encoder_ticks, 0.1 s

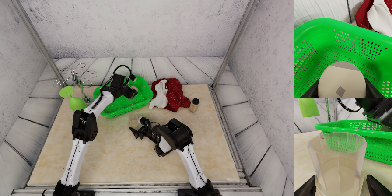R joints 34 136 46 85 -18 -1, 393 15 42, 63 77 -6, 78 -63 -1, 82. L joints -20 148 134 -28 16 13, 620 37 101, 59 -49 -65, -64 -77 -1, 59. Camera -106 -59 898, 64 0 -77, -1 -100 -1
2438,3595,2571,3020,1845,2041,82,1824,3733,3572,1732,2230,2198,59

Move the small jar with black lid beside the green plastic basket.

2422,3540,2496,3020,1831,2035,83,1828,3839,3712,1681,2215,2185,18
